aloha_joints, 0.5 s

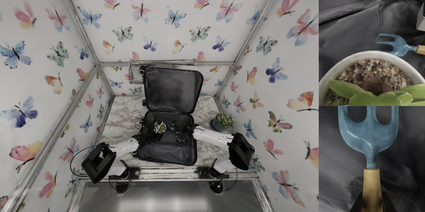R joints 48 89 58 -45 15 14, 241 -101 88, 35 0 -94, 49 -85 18, 25. L joints -41 77 31 14 1 1, 277 60 115, 62 -56 -55, -68 -74 -1, 86. Camera -116 65 897, 63 0 -78, -1 -100 0
[-0.715, 1.351, 0.534, 0.238, 0.025, 0.011, 0.92, 0.837, 1.559, 1.019, -0.784, 0.270, 0.244, 0.27]

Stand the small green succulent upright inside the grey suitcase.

[-0.737, 1.428, 0.456, 0.457, 0.012, -0.013, 0.60, 0.846, 1.588, 0.952, -0.645, 0.311, 0.261, 0.16]
